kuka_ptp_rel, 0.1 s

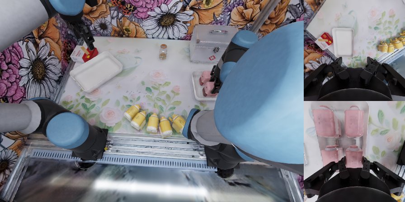R joints -201 -106 147 -130 -90 65, 309 -280 81, 0 0 -100, -100 -7 0, 51. L joints -205 -116 116 -89 -89 17, 330 304 304, -1 3 -100, -66 -75 -1, 85. Camera -120 10 689, 47 3 -88, 7 -100 0

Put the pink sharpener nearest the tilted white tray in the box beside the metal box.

R: PTP_REL {A1 0.05, A2 0.30, A3 0.05, A4 -0.36, A5 0.00, A6 0.05}
R: GRIP(10.6)
